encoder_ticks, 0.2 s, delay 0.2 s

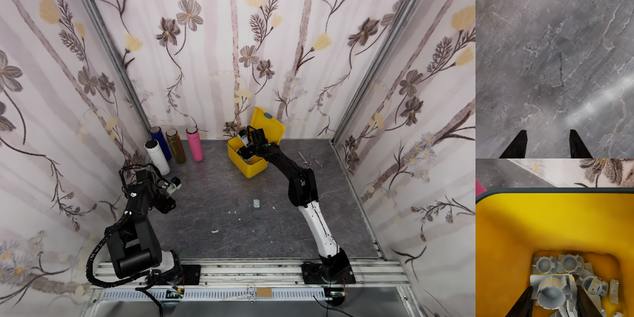R joints 25 153 139 -30 -16 -8, 595 28 78, 52 55 -66, 67 -74 -9, 41. L joints 23 82 52 -49 18 54, 270 362 78, 28 -20 -94, -58 -82 0, 41. Camera -131 62 897, 63 -1 -77, -1 -100 1
2329,3786,3634,1712,1868,1959,41,2307,2979,2645,1486,2251,2667,41

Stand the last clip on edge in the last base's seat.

2330,3781,3624,1715,1873,1963,54,2307,2979,2645,1486,2251,2667,41
